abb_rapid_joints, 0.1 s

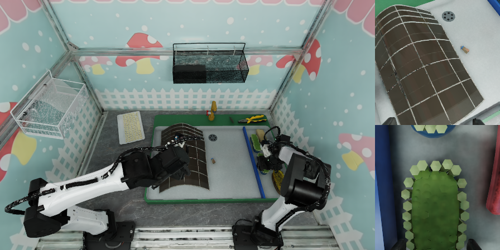R joints -21 98 53 -32 -7 -23, 312 -406 30, 25 1 -97, 4 -100 0, 54. L joints -68 76 76 -53 -29 -32, 205 28 267, 64 -29 -71, -41 -91 0, 64. Camera -126 -7 878, 64 0 -77, 2 -100 2
T_ROB_R: MoveAbsJ [-20.6,97.6,53.1,-32.0,-7.0,-23.4], vmax, fine, tool0;
T_ROB_R: g_MoveTo 54.4;
T_ROB_L: MoveAbsJ [-68.1,75.9,75.8,-52.8,-28.9,-32.3], vmax, fine, tool0;
T_ROB_L: g_MoveTo 63.9;

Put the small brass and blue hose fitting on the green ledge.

T_ROB_R: MoveAbsJ [-18.8,90.7,56.7,-40.8,-7.6,-22.8], vmax, fine, tool0;
T_ROB_R: g_MoveTo 54.7;
T_ROB_L: g_MoveTo 64.4;
